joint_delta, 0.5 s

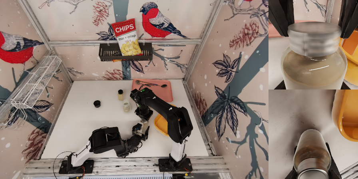R joints 37 105 90 -81 3 73, 257 -126 122, -9 -10 -99, -60 -79 13, 41. L joints -74 134 49 78 -44 -12, 242 -126 43, 86 -50 -10, -49 -87 11, 63. Camera -124 -55 883, 65 0 -76, -2 -100 -1

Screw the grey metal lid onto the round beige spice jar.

R498502498511484785489 L500497500492488500485
